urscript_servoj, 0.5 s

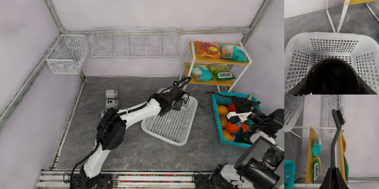R joints -46 77 35 51 -80 -82, 319 -398 277, 83 55 2, -2 -1 100, 8. L joints -53 125 108 -29 -19 -22, 397 -129 159, 65 -34 -68, -42 -91 5, 65. Camera -120 39 852, 63 2 -78, 1 -100 -2
servoj([-0.8049, 1.3447, 0.6086, 0.8836, -1.3910, -1.4237]) # right
rq_move(232) # right
servoj([-0.9330, 2.1748, 1.8918, -0.5124, -0.3378, -0.3925]) # left
rq_move(76) # left

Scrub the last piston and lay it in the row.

servoj([-0.7505, 1.3086, 0.5749, 0.8485, -1.3457, -1.4563]) # right
rq_move(255) # right
servoj([-0.9100, 2.0122, 1.8285, -0.6488, -0.4403, -0.5778]) # left
rq_move(117) # left
